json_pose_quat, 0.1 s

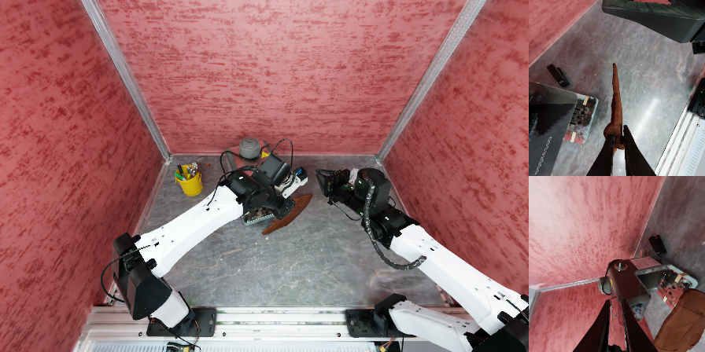R 368 -122 299, 84 46 -28, -25 -12 -96, 13. L 289 -18 244, 32 -50 -80, -82 -57 2, 9. Camera -53 59 798, 64 0 -77, 0 -100 1
{"right": {"position": [0.368, -0.122, 0.299], "rotation": [0.518, -0.686, 0.411, -0.303], "gripper": 0.013}, "left": {"position": [0.289, -0.018, 0.244], "rotation": [0.156, 0.843, -0.437, 0.272], "gripper": 0.009}}

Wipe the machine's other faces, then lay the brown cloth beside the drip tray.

{"right": {"position": [0.392, -0.118, 0.332], "rotation": [0.527, -0.706, 0.316, -0.350], "gripper": 0.007}, "left": {"position": [0.278, 0.027, 0.249], "rotation": [0.143, 0.837, -0.467, 0.246], "gripper": 0.000}}
